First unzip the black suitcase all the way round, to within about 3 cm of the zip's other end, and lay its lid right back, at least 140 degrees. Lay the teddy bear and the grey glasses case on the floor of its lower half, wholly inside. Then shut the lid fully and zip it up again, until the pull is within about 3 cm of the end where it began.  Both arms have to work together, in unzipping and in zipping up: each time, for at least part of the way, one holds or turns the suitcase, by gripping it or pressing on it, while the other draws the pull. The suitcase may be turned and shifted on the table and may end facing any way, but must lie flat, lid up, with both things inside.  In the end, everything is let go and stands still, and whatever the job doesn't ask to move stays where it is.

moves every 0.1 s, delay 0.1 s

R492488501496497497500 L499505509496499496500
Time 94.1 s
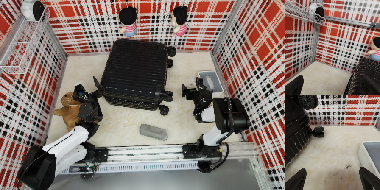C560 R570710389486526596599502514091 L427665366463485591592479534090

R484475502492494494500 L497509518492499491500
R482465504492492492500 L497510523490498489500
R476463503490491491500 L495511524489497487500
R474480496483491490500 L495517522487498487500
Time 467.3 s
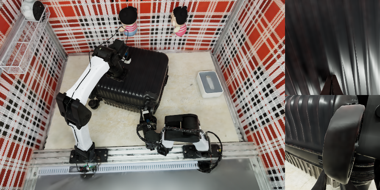C560 R498708344478503598598499522023 L472679376514597521590497456000

R499502502500500499477 L480547472476499516500
R499503502500500500477 L480547472476499516500
R499504501500500500492 L480548471476499516500
R498503500500499500493 L480548471476499516500
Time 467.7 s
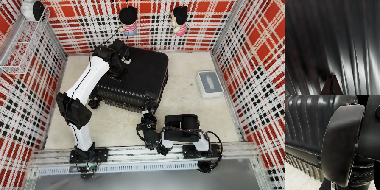C560 R498708344479503598598499521008 L472679376514597521590497456000

R499503500500499500493 L480548471476499516500
R499503500 L480547472476499516500
R499503500 L480547472476499516500
R499503500 L480547472476499516500
R499503500 L480548471476499516500
R499503500 L480548471476499516500
R507504500500502498493 L480548471476499516500
R516503499500504497493 L480547472476499516500
R519504497500504497493 L480547472476499516500
R522505496499503497493 L480547472476499516500
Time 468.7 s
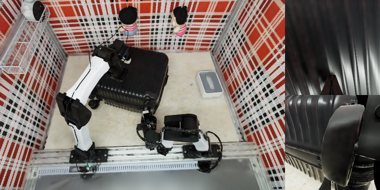C560 R498708344479503598598499521008 L472679376514597521590497456000

R524507498498497496493 L480548471476499516500
R525508499496492496493 L480548471476499516500
R526508502495490494493 L480548471476499516500
R526509504493490492493 L480547472476499516500
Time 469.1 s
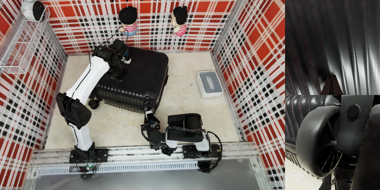C560 R502708343472505596596499528008 L472679376514597521590497456000

R524511505492492490493 L480547472476499516500
R524511506490494487493 L480547472476499516500
R522512506490495486493 L480548471476499516500
R522513506490495486493 L480548471476499516500
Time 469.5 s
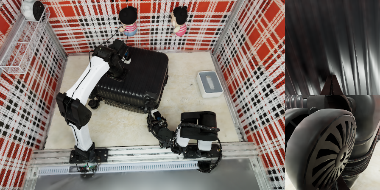C560 R507708343459511590591499542008 L472679376514597521590497456000

R522513506490496486493 L480548471476499516500
R522513506491496486493 L480547472476499516500
R521513506491496487493 L480547472476499516500
R520513506492496488493 L480547472476499516500
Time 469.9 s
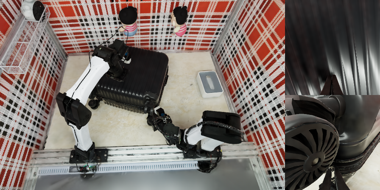C560 R511708343450520584586499551008 L472679376514597521590497456000

R517513506494495489493 L480548471476499516500
R515513505495495490493 L480548471476499516500
R514513504495494490493 L480548471476499516500
R512512502494493490493 L480547472476499516500
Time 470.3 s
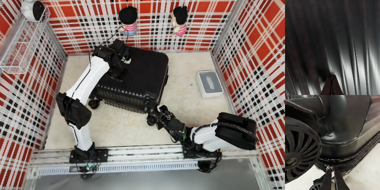C560 R514708345445524580582499557008 L472679376514597521590497456000

R511512500494492490493 L480547472476499516500
R509512499494491491493 L480547472476499516500
R507512498495490492493 L480548471476499516500
R504512498495489493493 L480548471476499516500
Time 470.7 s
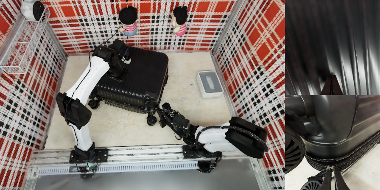C560 R517708347440527575578499562008 L472679376514597521590497456000

R501511499496488493493 L480548471476499516500
R499509498497487494493 L480547472476499516500
R498506496497486495493 L480547472476499516500
R499504493498485495493 L480547472476499516500
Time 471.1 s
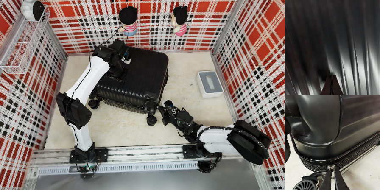C560 R520708350436528572575499567008 L472679376514597521590497456000

R498503491499484496493 L480548471476499516500
R495503491500483497493 L480548471476499516500
R494503494502484499493 L480548471476499516500
R493503497504485500493 L480547472476499516500
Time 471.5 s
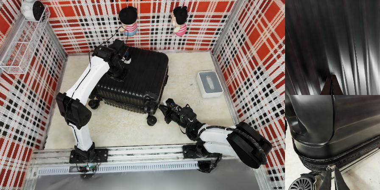C560 R521708351430528565568499573008 L472679376514597521590497456000

R492503497504484501493 L480547472476499516500
R494502495504484500493 L480547472476499516500
R494501491503482500493 L480548471476499516500
R494501490503481499493 L480548471476499516500
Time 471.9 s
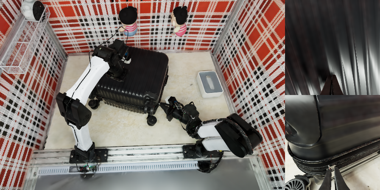C560 R522708354425523562563499578008 L472679376514597521590497456000

R491501490503480499493 L480548472476499516500
R490502492503481500493 L480547472476499516500
R490502494503481500493 L480547472476499516500
R489502495503481500493 L480547472476499516500
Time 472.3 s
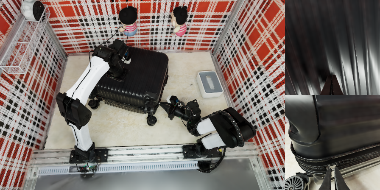C560 R522708355418519554554499584008 L472679376514597521590497456000

R490502497503483500493 L480548471476499516500
R491502497503485501493 L480548471476499516500
R491502494503487500493 L480548471476499516500
R492502494503489501493 L480547472476499516500
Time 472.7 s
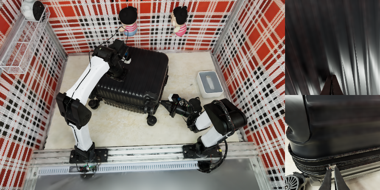C560 R523708358413515548548498588008 L472679376514597521590497456000

R494502495502491502493 L480547472476499516500
R495502497500492501493 L480547472476499516500
R497502499497493500493 L480548471476499516500
R498503500495495499493 L480548471476499516500
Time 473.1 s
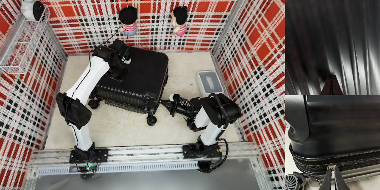C560 R523708358411511545545498589008 L472679376514597521590497456000

R497503499495495499493 L480548471476499516500
R494503498496495499493 L480547472476499516500
R493504498496495499493 L480547472476499516500
R491504498496496499493 L480547472476499516500
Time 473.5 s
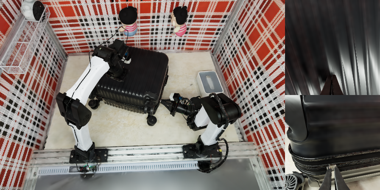C560 R523708359411511543543498590008 L472679376514597521590497456000

R500500500500500500493 L480548471476499516500
L480548471476499516500
L480548471476499516500
L480547472476499516500
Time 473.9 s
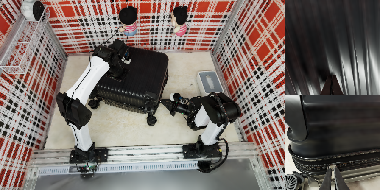C560 R523708359410511543543498590008 L472679376514597521590497456000

R498500499 L480547472476499516500
L480547472476499516500
L480548471476499516500
L480548471476499516500
L480548471476499516500
L480547472476499516500
L480547472476499516500
L480547472476499516500
L480548471476499516500
R505504509495505498493 L480548471476499516500
R511508520491511497493 L480548472476499516500
R513507526491515496493 L480547472476499516500
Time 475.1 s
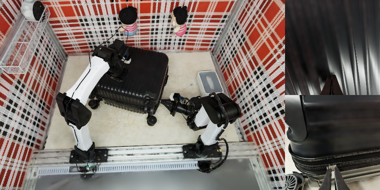C560 R523708359411511543544499590008 L472679376514597521590497456000

R516505532491517495493 L480547472476499516500
R514504534492512496493 L480547472476499516500
R513504535494507497493 L480548471476499516500
R512503535495500499493 L480548471476499516500
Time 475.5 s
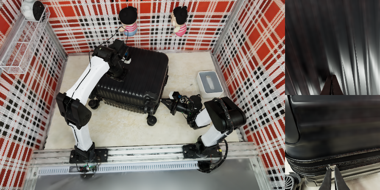C560 R524708361413516546546499589008 L472679376514597521590497456000

R512503533495494500493 L480548471476499516500
R513503534495491500493 L480547472476499516500
R514504535495490500493 L480547472476499516500
R514504535495491500493 L480547472476499516500
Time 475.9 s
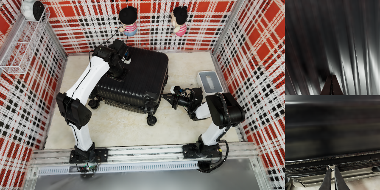C560 R526708369409517538538499592008 L472679376514597521590497456000

R515504535495492500493 L480548471476499516500
R514504532495493500493 L480548471476499516500
R514504531495494500493 L480548471476499516500
R513504528495495500493 L480547472476499516500
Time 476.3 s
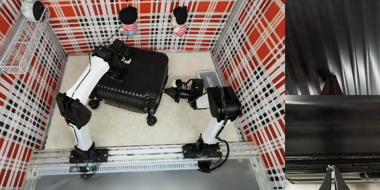C560 R529708377405516527527499596008 L472679376514597521590497456000

R513504526495496500493 L480547472476499516500
R511503524495498500493 L480547472476499516500
R510503522495500500493 L480548471476499516500
R510502520495502500493 L480548471476499516500
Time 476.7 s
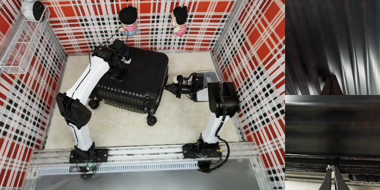C560 R530708383403515520520499598008 L472679376514597521590497456000

R509502519495503500493 L480548471476499516500
R509502519495503500493 L480547472476499516500
R509501520495503501493 L480547472476499516500
R508501520496503501493 L480547472476499516500
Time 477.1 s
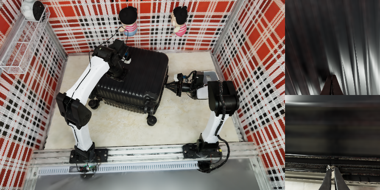C560 R531708386403515520521499598008 L472679376514597521590497456000

R508501517496503501493 L480548471476499516500
R507501515496503500493 L480548471476499516500
R507501514496503500493 L480548471476499516500
R507501513496503500493 L480547472476499516500
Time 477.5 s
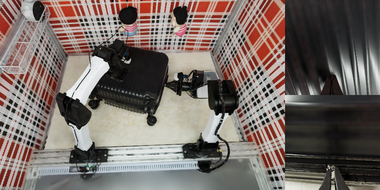C560 R531708387403515520520499598008 L472679376514597521590497456000

R507501513495503500493 L480547472476499516500
R506501513495503500493 L480547472476499516500
R506501513495503500493 L480548471476499516500
R507501513495503500493 L480548471476499516500
R503501506495502500514 L480548471476499516500
R499500499496500501507 L480547472476499516500
R503500498495502501514 L480547472476499516500
R507506493490504501506 L480547472476499516500
R512510490486506501507 L485536478482499512500
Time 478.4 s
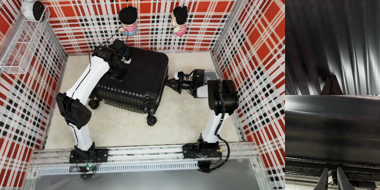C560 R531705389403513522521488597020 L472679376514597521590497456000

R516513488483507501500 L490525485488500508500
R518515488481508501500 L494515492493500504500
R521515489480509501500 L499504499499500501500
R528511484479512499500 L499494499
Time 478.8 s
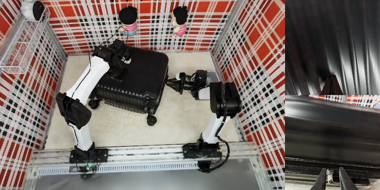C560 R534702388405513528526484595024 L472679376514597521590497456000

R535507479477514498500 L498484499500500501500
R534508478477513498500 L498480500
R533513472475513497500 L497472498505500498518
R531523464472514497500 L494469495507499497518
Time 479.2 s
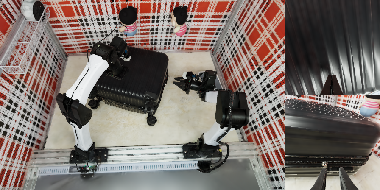C560 R544695386410516541538481591024 L472674376515596522590497456003

R527528461471513498500 L493470494508500497511
R525528457471512499505 L503474484508498497513
R521530454471511500505 L513482474506497498513
R520532449470512500500 L522493466504495499507
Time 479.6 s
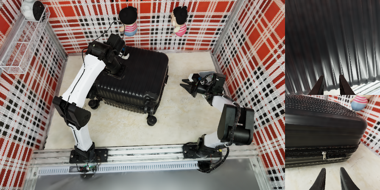C560 R553692380418524552548480585027 L471668374517595526590496456026

R512532457472508502500 L519499476502496500500
R508533455472507503500 L517502480502494501513
R506536451471508504500 L516502480503493502513
R508535443470510503500 L519504472503492503507
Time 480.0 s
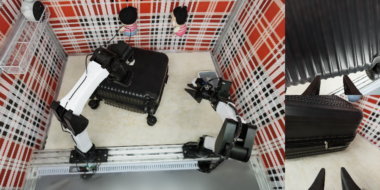C560 R559693372425532558555480581029 L479669364517596524590495457039

R502530452473507505500 L524503466503494503513
R497528464475504508500 L522503467504493502513
R494530473475501511500 L520504470504492502507
R494528477476501511500 L511501482504492502500
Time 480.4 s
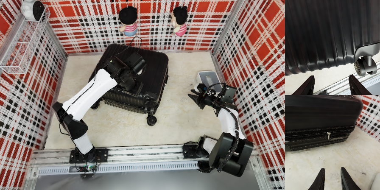C560 R562694364431538561559480578029 L488672352514597522591497458054

R494525479478502511500 L512502483505492500513
R494522480479502511500 L514505480505492500513
R494520482481502510500 L519509474505492500507
R494517484483501509500 L524510471505492497511
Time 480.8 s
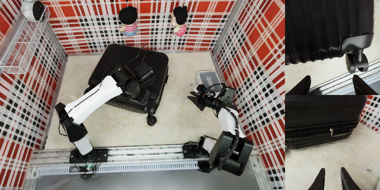C560 R562697362431541559559487579029 L493675344511597522593498462067

R494512485486501508500 L524512474505491494511
R494508488490500506500 L520512480506490493506
R495505490492500505500 L516512492506491494500
R496502493495500504500 L513512503507493494500
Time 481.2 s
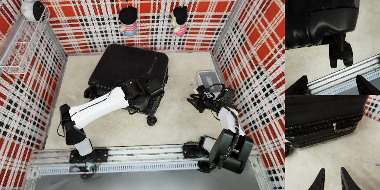C560 R562700360429544556561497579029 L501682333512597522594496466077

R497500496497500503500 L509512510506494495500
R498499498 L506506510506496497500
R498498499 L505503510506497497500
R499498500 L503503510506498498500
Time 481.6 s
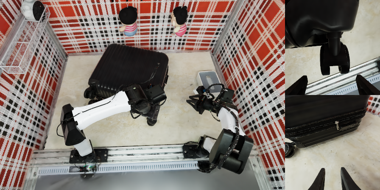C560 R561701358429545554561503579029 L504687333514596523595493469077

R500498500 L501506510506498499500
R500498501 L499506510505498500500
R500498501 L500505510505498499500
L500505511505498499500
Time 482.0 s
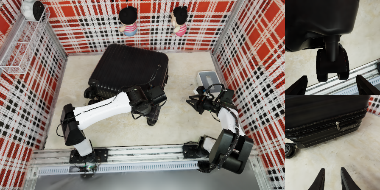C560 R561701358428544554561503579029 L505689333515596524595493469077

L499506510505498500500
L499503509505499500500
L499500508505499500500
L498499508505499500500
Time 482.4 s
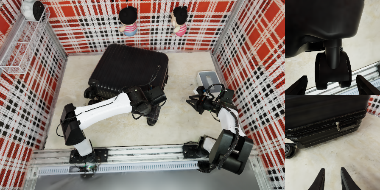C560 R561701358428544554561503579029 L506691334516596524595492470077

L497498507505499501500
L497499507505499501500
L496498507505499501500
L497498506504499501500
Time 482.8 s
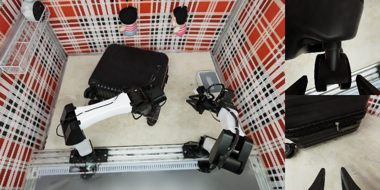C560 R561701358428544554561502579029 L506692335516595525595492470077

L498497504
L499497502
L499497501
L500497500
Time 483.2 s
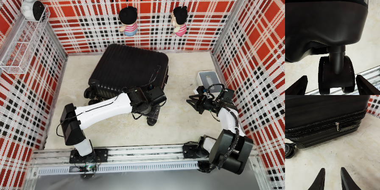C560 R561701358428544554561502579029 L505691336514595528595494470077

hold
hold
hold
hold
L503501498499500500460
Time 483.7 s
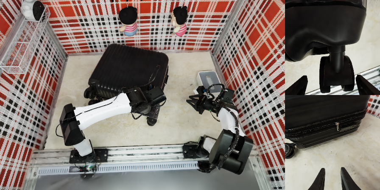C560 R561701358428544554561502579029 L505691336515595529595494471077

L505501498499500500460
L505501498499500500460
L500502500500499502460
L500502500500499502460
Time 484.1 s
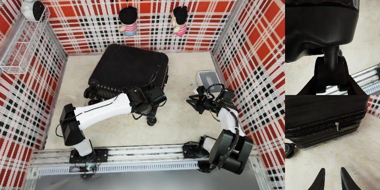C560 R561701358428544554561502579029 L506691336517594528595492470044

L500502500500499502460
hold
L497503493498505504490
L494507485495510506490
L490510479493515509490
L487513473490520511490
L484517466487525513490
L480520460486530516490
L472521456486534515490
L464523452487538515490
L457521450488540515490
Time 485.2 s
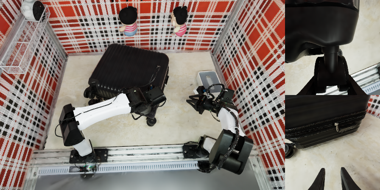C560 R561701358428544554561502579029 L505691334518595527594492467044

L454520452489539515490
L453520455490538516490
L451521458491537516490
L450523460492536515490
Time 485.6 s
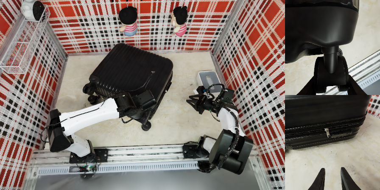C560 R561701358428544554561502579029 L497691328521595524587493451044

L449522462492536515490
L449523466492535515490
L449522468493534516490
L449523471493533516490
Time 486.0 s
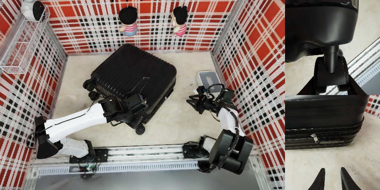C560 R561701358428544554561502579029 L489691323526594522578493438044

L448525471494534516490
L448523474495534515490
L447523475496533515490
L448521478497533516490
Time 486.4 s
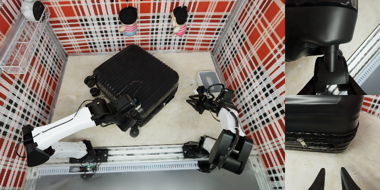C560 R561701358428544554561502579029 L480691320530594519568493427044

L449522480498532516490
L450519483498532515490
L452516484499532514490
L454515486499533513490
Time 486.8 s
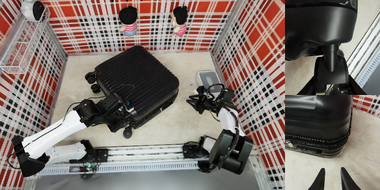C560 R561701358428544554561502579029 L471691320531593517557496418044

L458513487500532511490
L461513489500533510490
L465514491501533509490
L469514494502533508490
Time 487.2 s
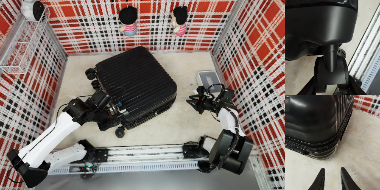C560 R561701358428544554561502579029 L460691321530594516546501411044

L472515497503534507490
L474515500504535507490
L475513503504535506490
L477514508505536507490
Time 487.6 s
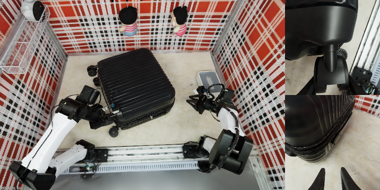C560 R561701358428544554561502579029 L452691323531594515534504406044

L478515511506537507490
L478514516507537508490
L478512520508538508490
L483509519508534507490
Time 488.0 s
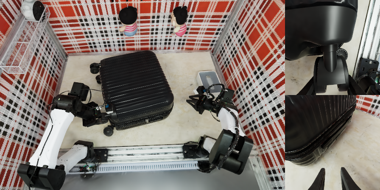C560 R561701358428544554561502579029 L445691324532594511521504402044

L483506521509534507490
L485508522510532507490
L485507523511532506490
L487505522513531506490
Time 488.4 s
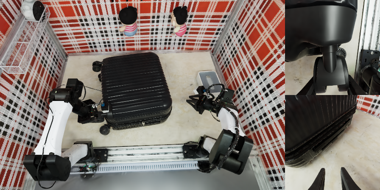C560 R561701358428544554561502579029 L440691326532595505513501401044

L487505524512533506490
L490506522512531505490
L491505522513530505490
L490504522513530504490
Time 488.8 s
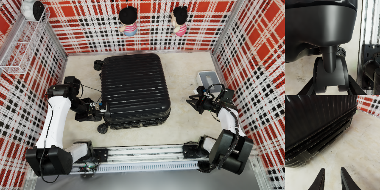C560 R561701358428544554561502579029 L437691328531595502506501400044

L491505523513530504490
L493507522513530504490
L496507520513528504490
L497507520513527503490
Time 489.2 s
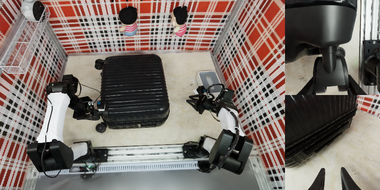C560 R561701358428544554561502579029 L435691329531595500502499400044

L498506519513526503490
L497505519513526503490
L498504519513526503490
L497503519513526503490
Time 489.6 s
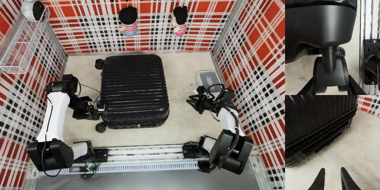C560 R561701358428544554561502579029 L434691330530595499501499400044

L500500500500500500490
hold
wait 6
L498497512506496501490
L496495522511491501490
